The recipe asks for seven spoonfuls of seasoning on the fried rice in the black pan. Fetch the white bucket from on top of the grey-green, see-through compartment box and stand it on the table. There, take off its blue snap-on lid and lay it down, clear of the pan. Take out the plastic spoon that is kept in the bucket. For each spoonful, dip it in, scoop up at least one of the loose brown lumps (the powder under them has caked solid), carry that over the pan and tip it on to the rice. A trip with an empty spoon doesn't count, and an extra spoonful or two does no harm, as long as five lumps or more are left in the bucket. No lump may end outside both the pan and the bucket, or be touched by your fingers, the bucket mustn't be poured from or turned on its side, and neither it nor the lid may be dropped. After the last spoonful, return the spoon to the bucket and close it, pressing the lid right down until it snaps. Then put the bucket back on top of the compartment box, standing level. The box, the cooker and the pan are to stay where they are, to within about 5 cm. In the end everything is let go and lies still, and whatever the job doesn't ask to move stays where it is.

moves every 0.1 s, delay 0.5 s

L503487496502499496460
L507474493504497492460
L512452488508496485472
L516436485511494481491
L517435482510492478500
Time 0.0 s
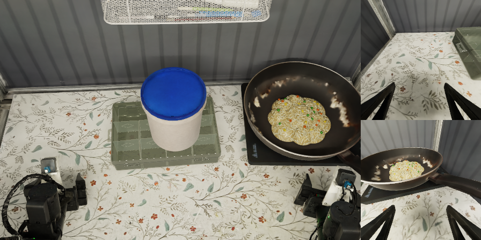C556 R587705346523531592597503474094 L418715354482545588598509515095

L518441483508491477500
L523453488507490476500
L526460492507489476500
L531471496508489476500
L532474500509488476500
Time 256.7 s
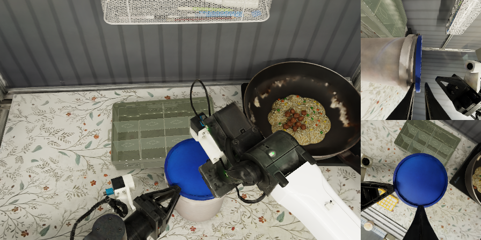C556 R513673337475590535582501558000 L495688328568518571512402513019

R492506513 L495460500516500484500
R492504512 L496460501516500484500
R493503511 L496463501515499485500
R493503511 L495465501514499486500
R493504511 L494464501514499486500
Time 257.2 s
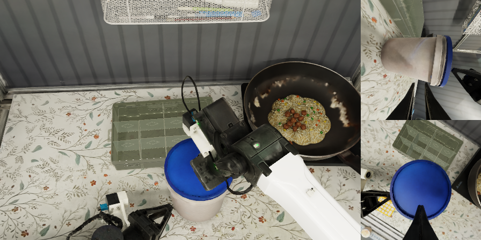C556 R510676341475590535582501558000 L491696324567523570516403517019

R494503509 L496463502514499486500
R495502508 L497462504513499487500
R496500506 L498461505513499487500
R496500506 L498461505513499487500
R497500506 L498461505512499488500
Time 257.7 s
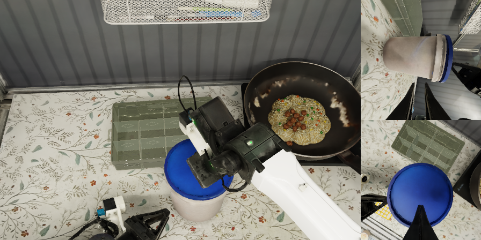C556 R509677343475590535582501558000 L490697322568519571513402514019

R496500506 L498463504512499488500
R497501505 L499465503511499489500
R498501503 L500467502511500490500
R500500501 L500472502509500491500
L500476501508500493500
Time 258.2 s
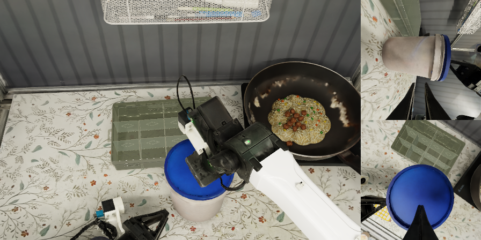C556 R508678344474590536582501558000 L489696322568516571511401512019

L500482500506500494500
L500487500504500496500
L500492500502500498500
L501497500
hold
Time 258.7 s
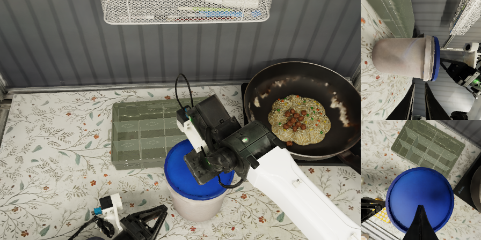C556 R508678345474590536582501558000 L489690323569507572504400505019

hold
R498506499 L497499503500505500500
R496512499 L494499507500509500500
R494521499 L490499511500516500500
R494530497 L492499511500522500500
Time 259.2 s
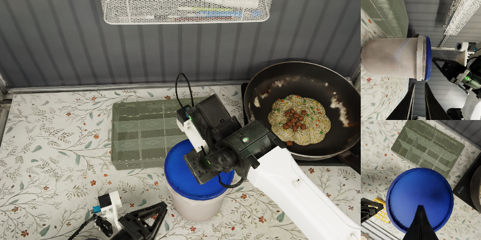C556 R508678345474590536582501558000 L489688323569503572502400503019

R496528497 L497499511500528500500
R496521498 L502499510500531500500
R496515498 L505499507500532499500
R498517495 L506499503500530499500
R501519491497501498500 L506500501500526500500
R502517489496501497500 L506500497500519500500
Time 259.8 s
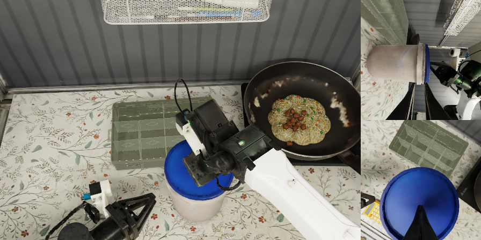C556 R507685346474590536582501558000 L481688331579503562501400504019

R503515489495501497500 L504502498499515500500
R503515488495501497500 L502505501498513500500
R503515488495501497500 L500505507497512500500
R503515488495501497500 L499504509497511500500
R503515488495501497500 L499503508497511501500
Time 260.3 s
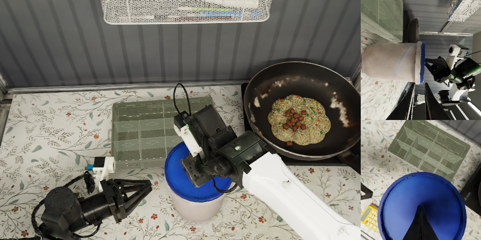C556 R505686348472588539582501558000 L481687335592501540500400501019

R504515488495500497500 L500505506497510501500
R504514488495500496500 L501507504496507501500
R504514488494500496500 L501511502494504501500
R504514488494500496500 L501511502494502501500
R504514488493499496500 L501510503494501501500
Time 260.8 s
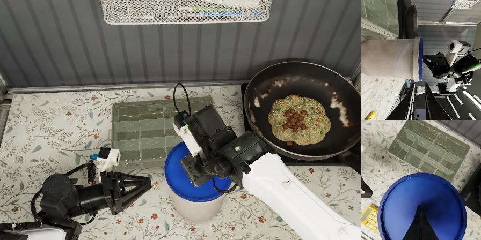C556 R505686348471587540582501557000 L480685337597499526500400499019

R504513490494499497500 L500510504494501501500
R503512490494499497500 L500508504495500501500
R503512490494499497500 L500505503496500501500
R503512490494499497500 L500502502
R503512490494499497500
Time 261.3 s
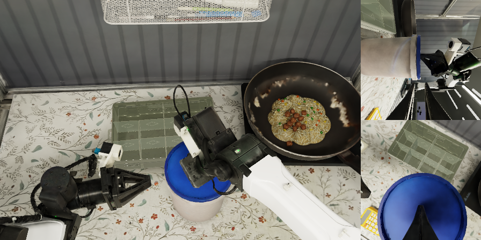C556 R505686348472587541582500557000 L480686337598499521500400499019

R503512490494499497500
R503512490494499497500
R503513490494499497500
R503512490494499497500
R503512490494499497500
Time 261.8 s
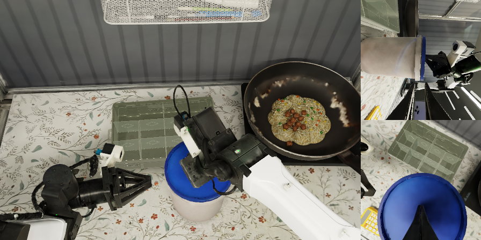C556 R505686348472587541582500557000 L481688338598501521501400504020

R503512490494499497500
R503505490494499497500 L508498502503500500528
R503498490494499497500 L517496504506500501528
R503486490494499497500 L524496505506500501514
R503474493495499498500 L528500506504499501500
R501463500 L522504505
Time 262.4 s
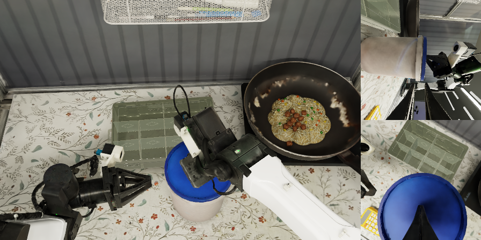C556 R505686348472587541582500557000 L480688338598502521501400504026

R499451505 L515506506
R503445501505500503500 L507504505
R509445493505500503500 L504503504
R509459493504500503500 L503503502
R514464485505500503500 L504502501
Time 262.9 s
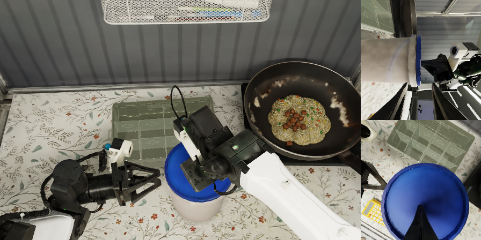C556 R507684343477592532582500558000 L488686339598501519501400498047

R518463479507500505500 L504503501
R523460471508500506500 L504502500
R517459481509500507500 L503502500
R515461483510500507500
R516467481509500506500
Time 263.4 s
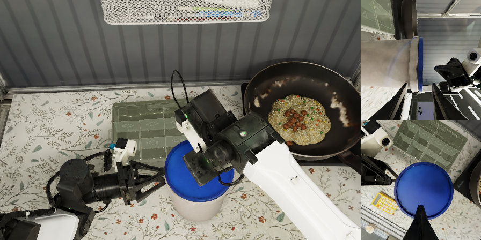C556 R510675339479594528582500558000 L489686340598501521502400499047

R519471477507500505500
R515469483508500506500
R512468487509501506500
R510473489508501506500
R510475490508500505500
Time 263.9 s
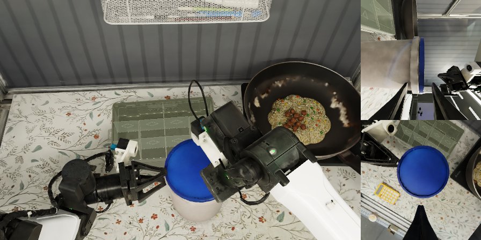C556 R518669328479593529582501558000 L489687340598502522502400499047

R509475492508500505500
R507475494508500505500
R505476496508500505500
R504478497508500505500
R504478498508500505500
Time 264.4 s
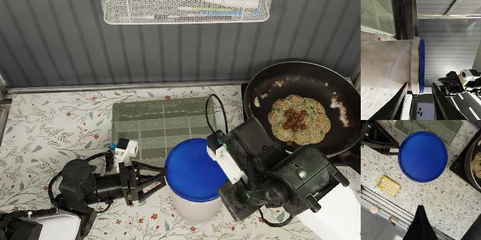C556 R524665319479593529582501558000 L489687340598502522502400499047

R505478499508501505500
R504477499508501506500
R503479501508501506500
R501480503508501505500
R500480505508500505500
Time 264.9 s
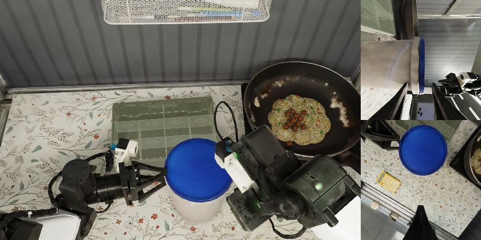C556 R527664315479593529582501558000 L489687340598502522502400499047

R499480506508500505500
R499480507509500506500
R498480507509500506500
R498481507509500505500
R498485507507500504500
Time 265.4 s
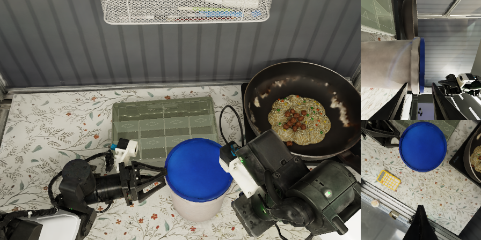C556 R528663313479593529582501558000 L489687340598502522502400499047

R498490507505500503500
R498493506503500502500
R499496504
R500497502
hold
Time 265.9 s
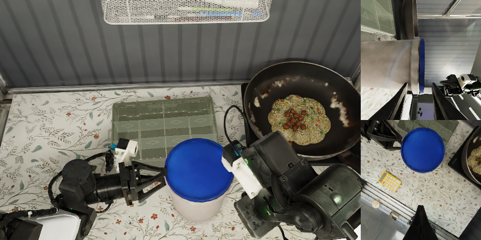C556 R528660313475591533582501558000 L489687340598502522502400499047

hold
hold
hold
hold
hold
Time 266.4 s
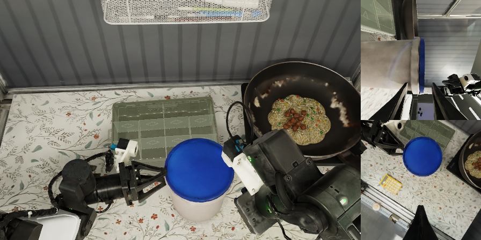C556 R527658315474590536582501558000 L489687340598502522502400499047

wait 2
R500502500
hold
L500502500500500500460
L500504500500500500460
R499502499 L500504500500500500474
L500503500500500500478
L500498500500500499478
L499492500500500498478
L499484500500500497490
L500476500501500495490
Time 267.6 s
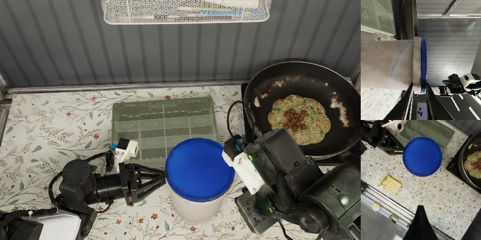C556 R528658315474590536582501558000 L490687340598501521502400499024

L500476500502500496490
L500476499503500496490
L500477499504501496490
L500477499504501497490
L500477499505501497490
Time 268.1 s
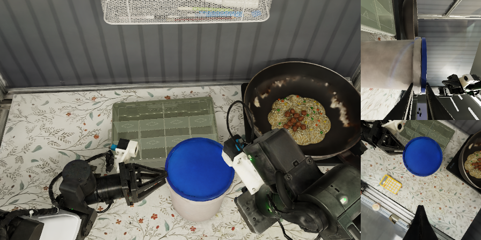C556 R528658315474590536582501558000 L489687341598501522501400501024

L500477499505501497490
L500478499505501497490
L500479499506501497490
L500483500506500498490
L499488500505500498490
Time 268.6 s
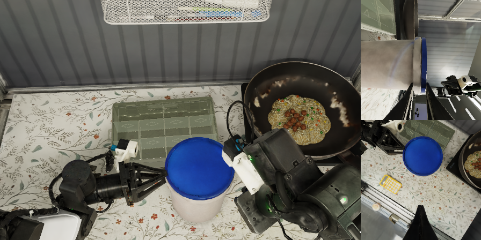C556 R528658315474590535582501558000 L489687341597501522500400503024

L499494500504499499490
L499498501
L499499501
hold
hold
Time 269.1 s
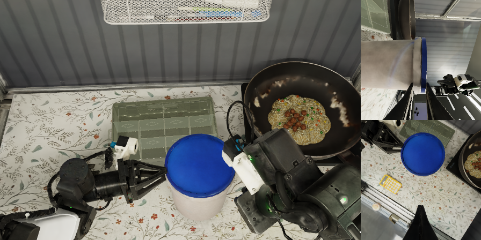C556 R528658315474590535582501558000 L490682340598498521498400501024

hold
hold
hold
hold
L500493501
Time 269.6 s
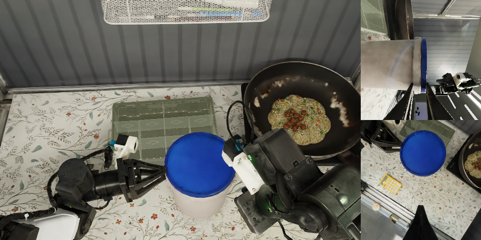C556 R528658315474590535582501558000 L490681340598497521497400499024

L500485501
L500472501
L500463502
L499461507
L498465511496499501490
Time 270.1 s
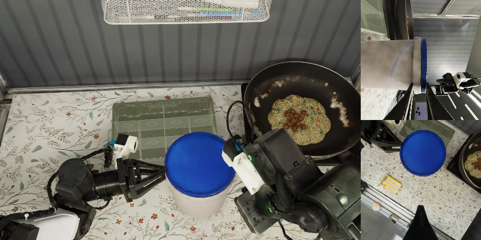C556 R528658315474590535582501558000 L490681340598497521497400498024

L494484525493498502490
L491501536491497503490
L490512536491497503490
L490520542490496503490
L490524544489497503490
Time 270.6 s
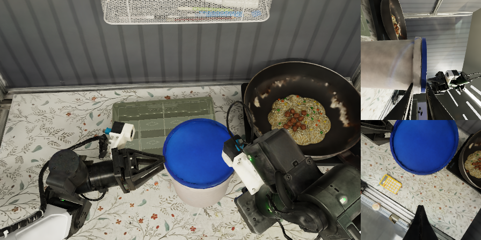C556 R528658315474590535582501558000 L490664340598493521495401491024

L492521538490498502490
L490518541492497501490
L489516542493497501490
L492516537492498501490
L490517540492497501490
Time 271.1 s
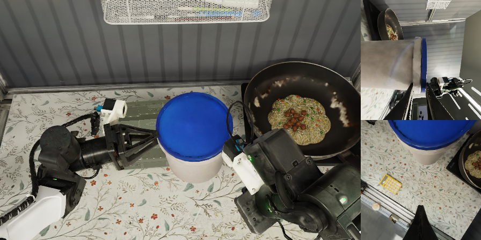C556 R528658315474590535582501558000 L485660354597494526496400491024

L489518542491497501490
L491518539491498501490
L490522539490497501490
L490525535490498501490
L492526533490498501490
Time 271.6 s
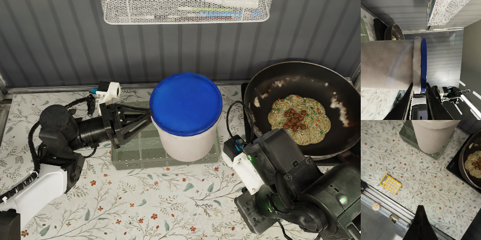C556 R528658315474590535582501558000 L481659367595494530497401490024

L494531523490499502490
L497534514490499502490
L499531509491500502490
L500531507491500502490
L499533507491500503490
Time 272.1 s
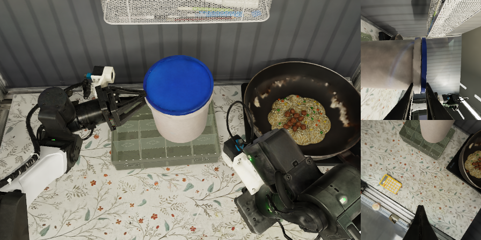C556 R528658315474590535582501558000 L477661380594494533497401490024

L499535506491500503490
L499537506491500503490
L499538506490500503490
L499540506490500503490
L499539505489500503490
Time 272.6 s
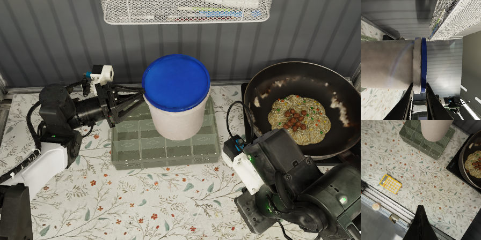C556 R528658315474590535582501558000 L477663381594496534499400491024

L499537505489500502490
L499535504490500502490
L499534504490501501490
L499533504490501501490
L499533504490500501490
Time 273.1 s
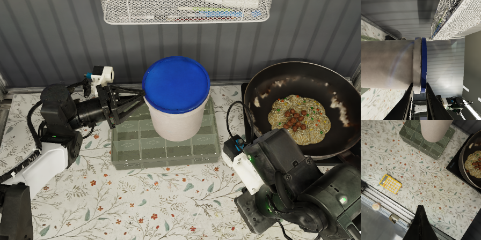C556 R528658315474590535582501558000 L477665381594497534501400491024

L499528503491500501490
L499518501493500501490
L499509500496501501490
L499509500496501501490
L499509501496500501490
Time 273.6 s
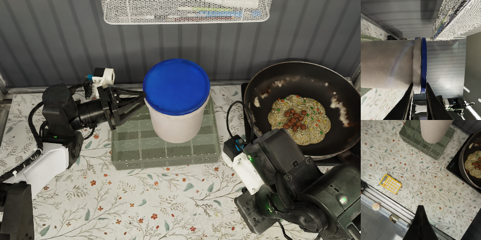C556 R528658315474590535582501558000 L477670382594499534501400495024

L499509501496500501490
L499509501496500501490
L500508501497500501490
L500508501497500501490
L500508500497500501490
L500508500
L500507500
L500507500
L500507499
L500507499
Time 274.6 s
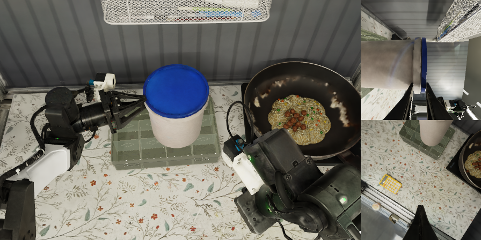C556 R528658315474590535582501558000 L477672382594500535501400497024

L500507499
L500506499
L501506499
L501506499
L501506499
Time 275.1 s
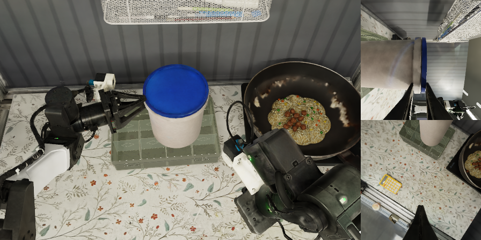C556 R528658315474590535582501558000 L476672383594500535501400498024

L501506499
L501506499
L501502499499501500540
L501497499499501500540
L497496497499501500540
L493487495502500499520
L480481491504500498514
L472478488505500497505
L475471488507500497500
L480462487510501497500
L486454485513502497500
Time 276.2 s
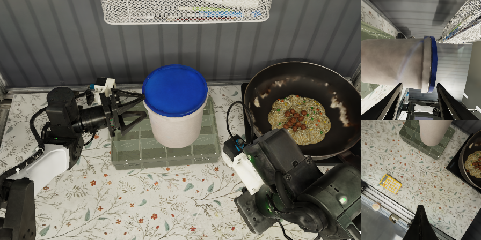C556 R528658315474590535582501558000 L474678382594506534504400505077

L488452485514502497500
L491453486514502497500
L491455489513502498500
L493457490512501498500
L495457490512501498500
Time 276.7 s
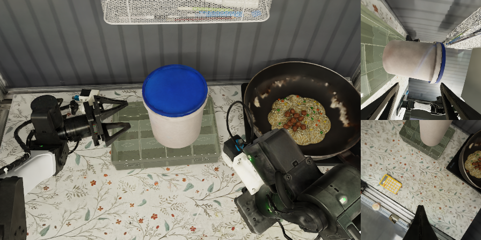C556 R528659315474590535582501558000 L463683380593507535503401511079

L495459489512501498500
L494459490512501498500
L496459491512501498500
L499458492512501498500
L502458493512501499500
